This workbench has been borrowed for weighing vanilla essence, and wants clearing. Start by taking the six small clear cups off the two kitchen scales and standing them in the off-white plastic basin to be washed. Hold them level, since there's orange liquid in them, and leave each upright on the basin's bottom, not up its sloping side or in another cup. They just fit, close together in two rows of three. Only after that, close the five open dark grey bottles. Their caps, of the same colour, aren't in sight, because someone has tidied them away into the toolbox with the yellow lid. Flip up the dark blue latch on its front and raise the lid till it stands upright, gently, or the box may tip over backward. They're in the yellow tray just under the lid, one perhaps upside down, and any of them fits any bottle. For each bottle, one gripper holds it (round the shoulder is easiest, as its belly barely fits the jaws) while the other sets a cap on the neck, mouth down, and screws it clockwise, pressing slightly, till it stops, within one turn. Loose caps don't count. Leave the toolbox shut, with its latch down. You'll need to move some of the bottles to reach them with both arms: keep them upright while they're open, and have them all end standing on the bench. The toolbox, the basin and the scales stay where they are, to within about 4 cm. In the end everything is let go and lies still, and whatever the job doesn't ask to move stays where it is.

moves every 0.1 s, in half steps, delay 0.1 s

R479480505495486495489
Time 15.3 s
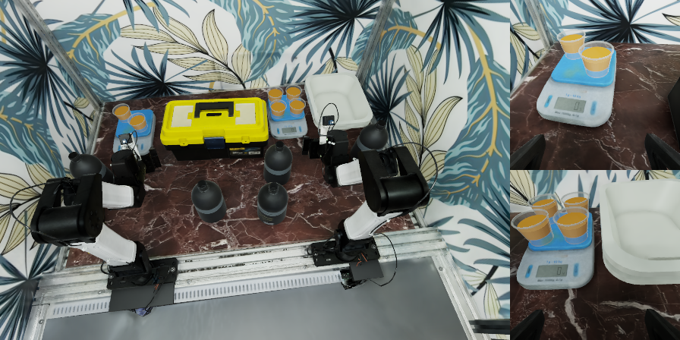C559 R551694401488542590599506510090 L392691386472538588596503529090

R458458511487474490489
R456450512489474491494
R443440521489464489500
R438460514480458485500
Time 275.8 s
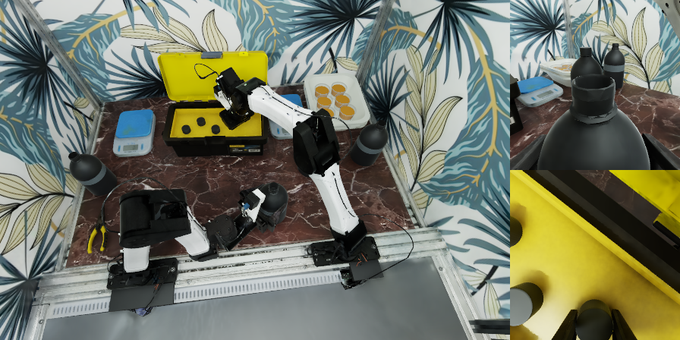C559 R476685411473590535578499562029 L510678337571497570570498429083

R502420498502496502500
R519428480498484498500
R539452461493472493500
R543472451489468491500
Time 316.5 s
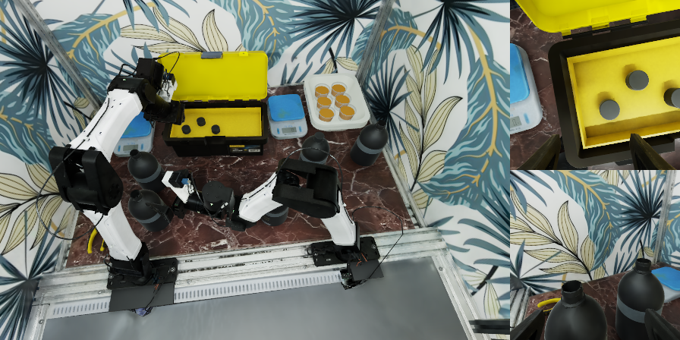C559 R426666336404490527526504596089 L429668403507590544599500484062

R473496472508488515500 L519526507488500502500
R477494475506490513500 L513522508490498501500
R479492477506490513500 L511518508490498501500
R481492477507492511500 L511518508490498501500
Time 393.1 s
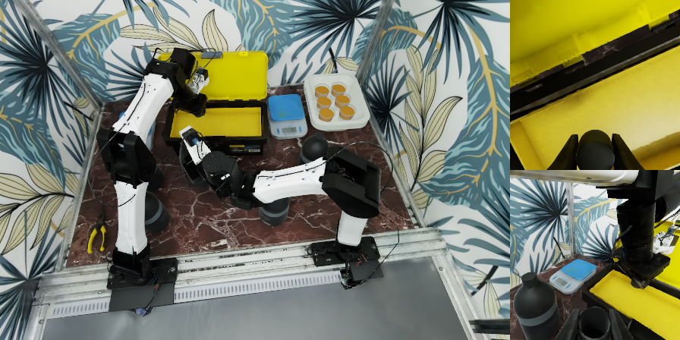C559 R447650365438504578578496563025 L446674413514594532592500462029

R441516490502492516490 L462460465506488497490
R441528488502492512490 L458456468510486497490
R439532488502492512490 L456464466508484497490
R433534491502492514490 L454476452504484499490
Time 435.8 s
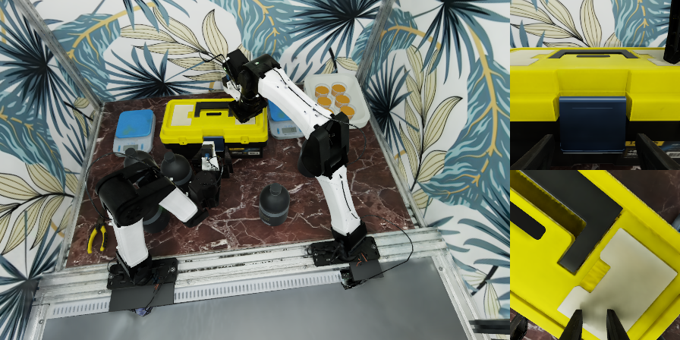C559 R488667399481595526579499561020 L462680380499504600600498501073

R503518490494498497500 L498510488
R504518488495498495500 L497510492
R504518488493498495500 L497512492
R506518489493498495500 L497512492
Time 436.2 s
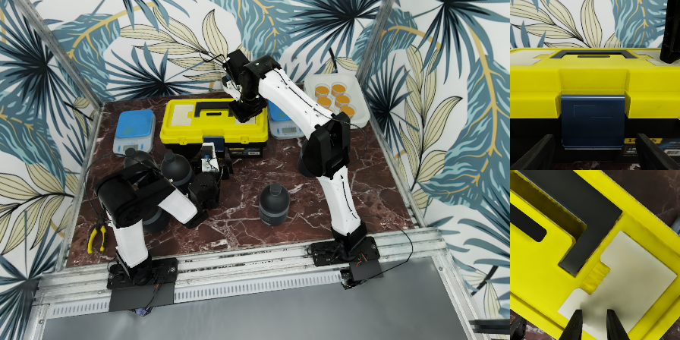C559 R488667400480594526579499561020 L462679380499504600600498501073

R506518487493498495500 L499512492
R506516487493498495500 L499510492
R506516489493498495500 L501506496
R506516489493498495500 L500504498
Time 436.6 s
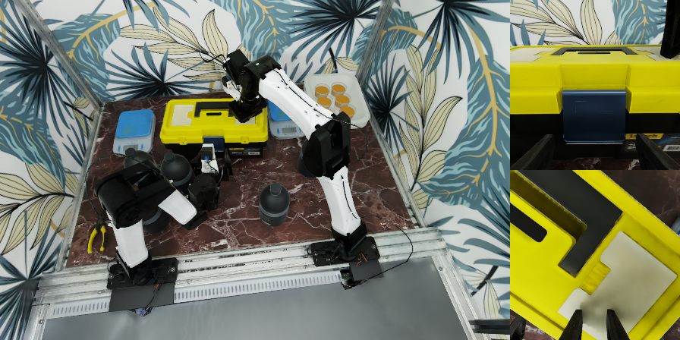C559 R488667400480594527579499561020 L461680379499505600600499501073

R506516489493498495500
R503516490495498495500
R503514490495498495500
R503514490495498495500
R503514490495500495500
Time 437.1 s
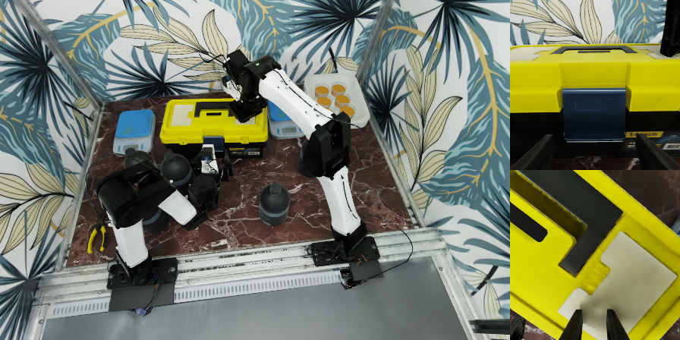C559 R488667400480594527579499562020 L461680379499505600600499501073

R503514490494500497500
R503514490494500497500
R503514490495500495500
R503514490493500495500
R503514490493500495500
R503514490493500495500
R503514490493500495500 L500502500500500500460
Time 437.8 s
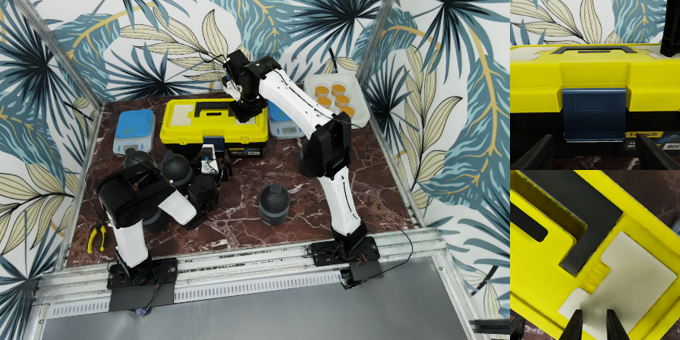C559 R488667399480594527578499562020 L461680379499505600600499501073

R503514492495500495500 L500502500500500500460
R503514496 L500502500500500500460
R502512498 L500502500500500500478
R502512498 L502502500500500500487
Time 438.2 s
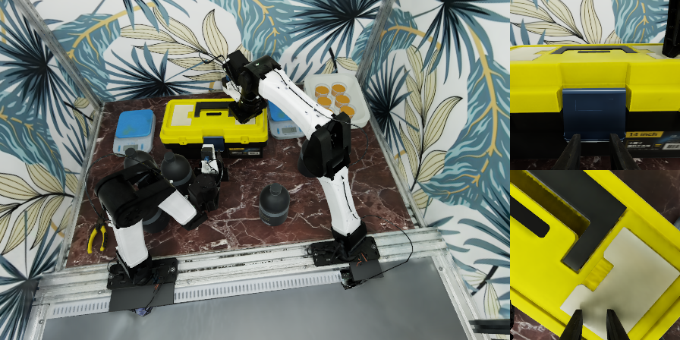C559 R488667399480595526578499562020 L461680379499505600600499501020

R502512498
R502512498
R502512498
R502512498
R505516495 L499504510
R505520491 L497508522
R505520491 L498512528
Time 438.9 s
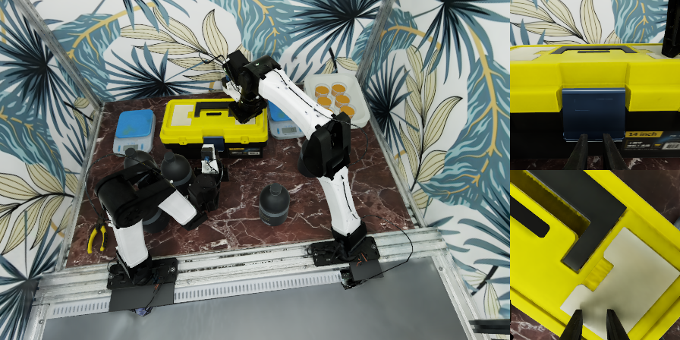C559 R488667399480595526578499562020 L461681379499505600600499501013

R505520493 L500512532
R505520493494500497500 L502510529
R505520493495500495500 L503504523
R505520493495500495500 L503504523
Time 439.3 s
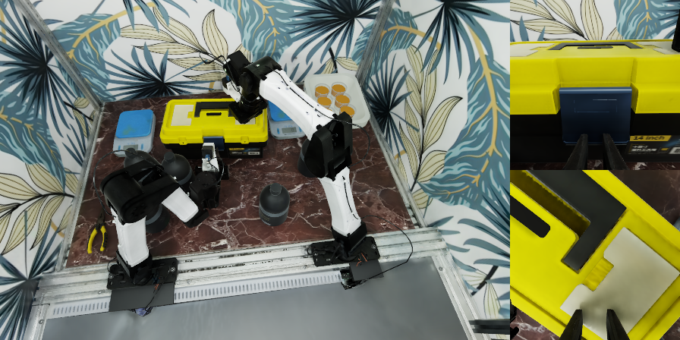C559 R488667399480594527578499562020 L461683382498505600600499502012

R505520493495500495500 L503502525
R505520493495500495500 L502502529
R505520493495500495500 L502502529
R505522493495500495500 L503502525
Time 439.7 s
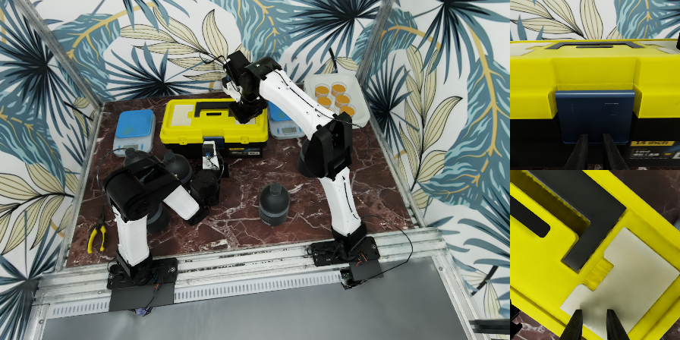C559 R488667399480594527578499562020 L461683384499505600600499501012

R505520493495500495500 L502502518
R505520493495500495500 L502502516
R505520493495500495500 L502502516
R505520493495500495500 L502502516
R505520493495500495500 L502502516
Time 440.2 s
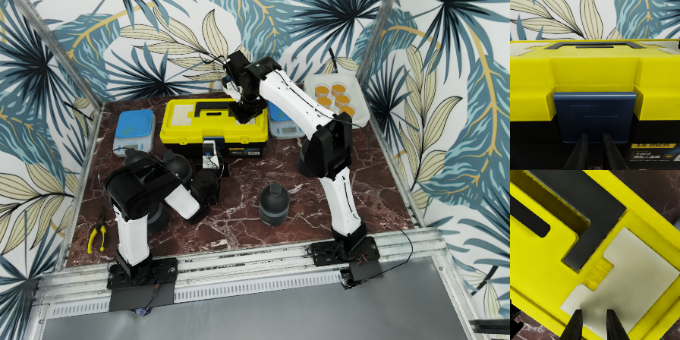C559 R488667399480594527578499562020 L461683384499505600600499501012

R505520493495500495500 L502500516
R505520491495500495500 L500500512
R505520491493500495500 L501500506
R505520491493500495500
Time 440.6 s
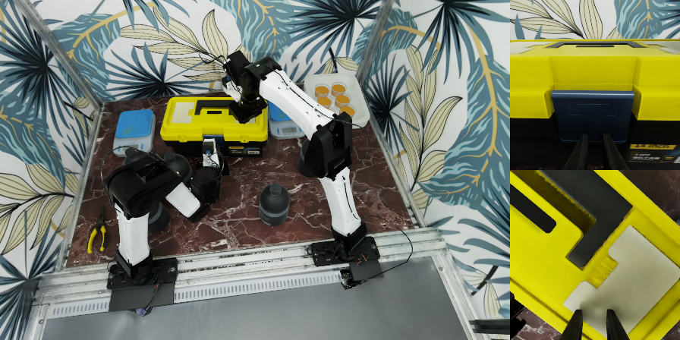C559 R488667399479594527578499562020 L461683386499505600600499501012

R505520491493500495500
R505520491493500495500
R505520491493500495500
R507520491493500495500
R505520491493500495500
R505520491493500495500
R505520491493500495500
R505520491493500495500
R505520491493500495500
R504492497502500502500 L504496472500500500520
R502470500507500507500 L504494452500500500520
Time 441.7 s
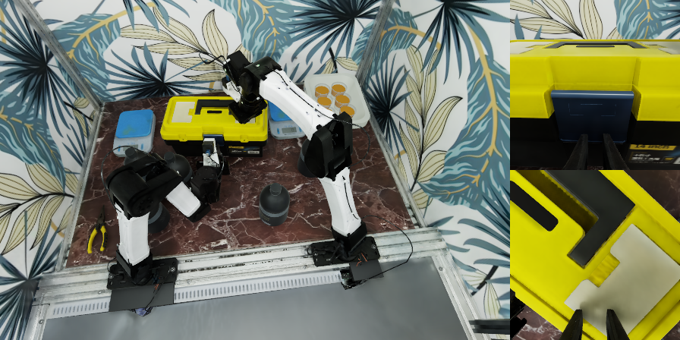C559 R488667399480594527578499562020 L461683386499505600600498501017

R500456502513500512500 L504492438500500500511
R502420500524500519500 L497472415
R504386499535500529500 L488446406503494496500
R499386504535502529500 L481448427504492497500
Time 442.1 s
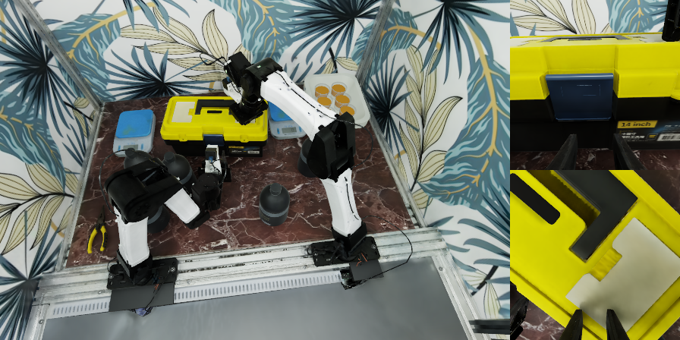C559 R489667397479594527578499563020 L464683379503506600600500497032

R492390513533502528500 L477470457502490498500
R482398530533502528500 L475504479498490502500
R483408534533504526500 L474514482495490505500
R485408536533504524500 L478512483496492503500
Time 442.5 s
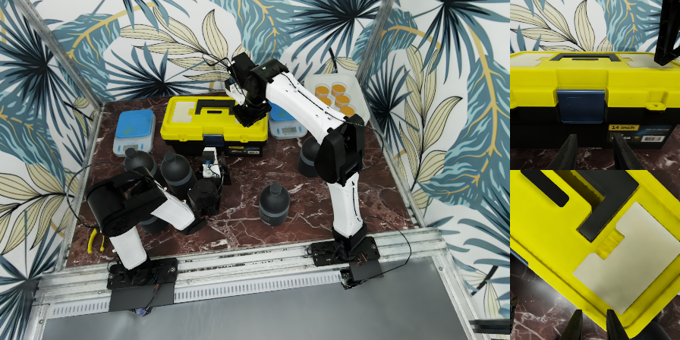C559 R490665393478594527577500563020 L465676373503503600600497497032

R485408536533504524500 L480510483496494503500
R485408536533504524500 L484504486
R488420533529504522500 L491496491
R488440531522504517500 L497492496
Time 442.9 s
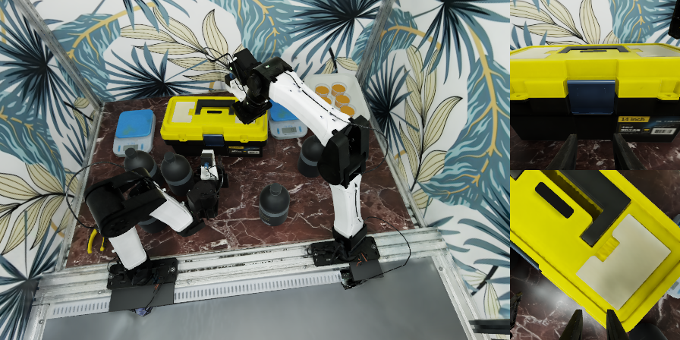C559 R489657394472590534577500563020 L461678372499505600600500501032

R488468527513502510500 L502494498
R491492521507502505500 L502498498
R494510511
R499518506
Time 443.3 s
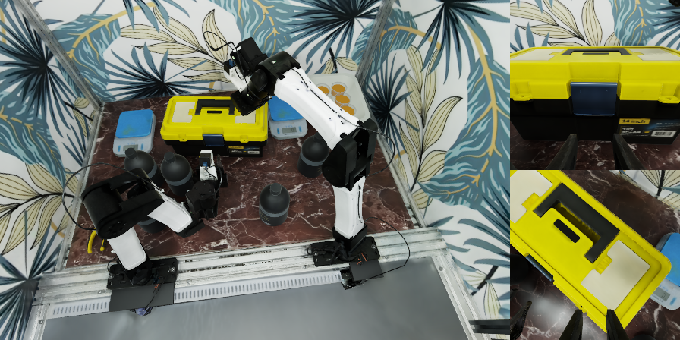C559 R487651397466585541577500563020 L461678371499505600600499501032

R502522500497500496500
R502522498495500495500
R502518498495500495500
R502514500
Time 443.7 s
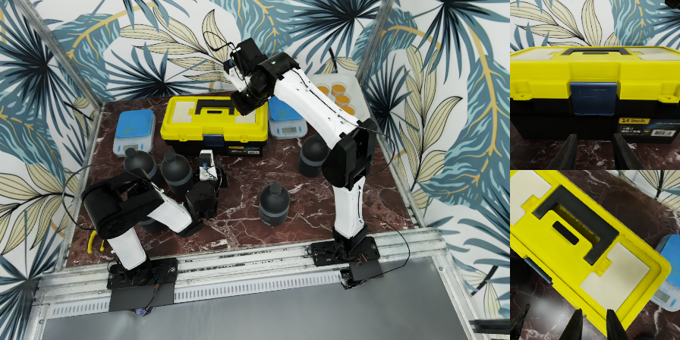C559 R487652397467585541578500563020 L461678371499505600600499501032

R502512500
R502508498
R504502497
R504498499
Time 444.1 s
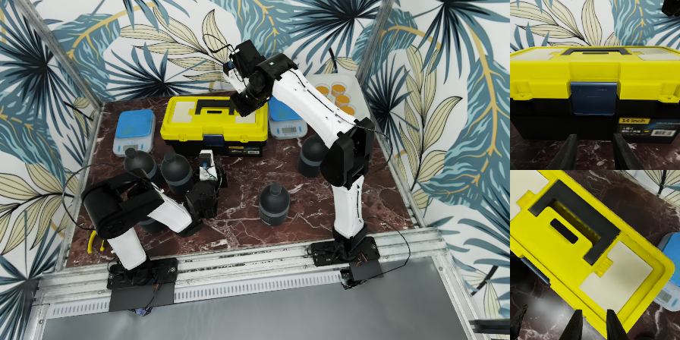C559 R487654397468586540578500563020 L461678371499505600600499501032

hold
hold
R500496500
R498496500
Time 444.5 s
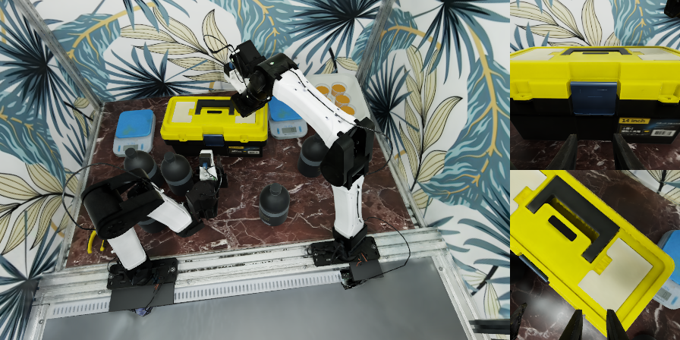C559 R488654397468587539578500563020 L461678371499505600600499501032

R498494500
R498494500
R498496500
R498496500
